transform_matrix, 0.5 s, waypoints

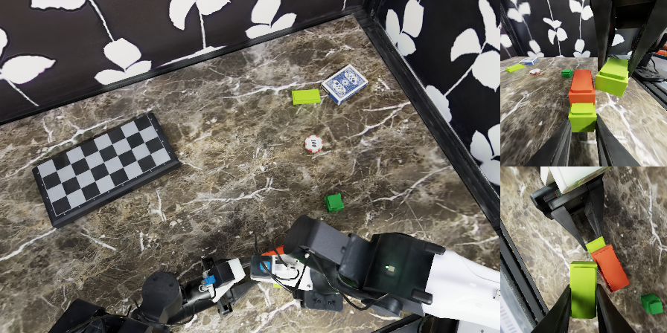R 177 -100 98, 16 35 -92, 90 -43 0, 31. L 221 -43 43, 4 -99 -16, -100 -5 2, 31. Camera 137 -8 759, 37 -13 -92, -36 -93 -1
right matrix: 0.400 0.902 0.164 0.177 0.832 -0.432 0.348 -0.100 0.384 -0.002 -0.923 0.098; gripper: 0.031
left matrix: 0.024 -0.999 0.044 0.221 -0.155 -0.047 -0.987 -0.043 0.988 0.017 -0.156 0.043; gripper: 0.031

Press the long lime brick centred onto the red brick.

right matrix: -0.010 1.000 -0.011 0.211 0.912 0.014 0.409 -0.082 0.409 -0.006 -0.912 0.125; gripper: 0.019
left matrix: 0.024 -0.999 0.046 0.221 -0.155 -0.049 -0.987 -0.043 0.988 0.016 -0.156 0.043; gripper: 0.022
